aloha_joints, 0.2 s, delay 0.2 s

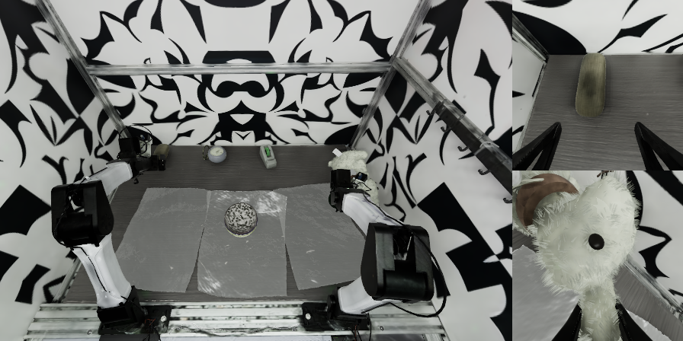R joints -5 92 54 -27 35 29, 343 -433 89, 30 -61 -73, -71 -66 25, 29. L joints 9 121 89 -10 1 7, 568 385 93, 72 8 -69, 4 -100 -8, 88. Camera -55 -56 800, 62 -1 -78, -1 -100 0
[0.165, 2.120, 1.553, -0.174, 0.024, 0.121, 0.99, -0.080, 1.605, 0.948, -0.473, 0.618, 0.499, 0.33]

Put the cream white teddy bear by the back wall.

[0.165, 2.120, 1.553, -0.174, 0.024, 0.121, 1.00, -0.186, 1.752, 1.070, -0.205, 0.286, 0.034, 0.00]
